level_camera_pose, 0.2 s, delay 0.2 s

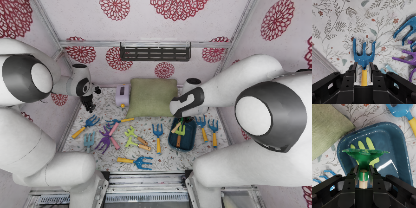R 178 748 466, -2 100 -6, 79 -2 -62, 19. L -447 740 546, -17 97 -15, 82 5 -56, 23. Camera 868, 1 78 63, 100 -1 0
R544687366498600494579498438019 L388685386483597485582505444023

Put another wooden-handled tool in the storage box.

R547689366496600495579500439000 L388685386483597485582505444022
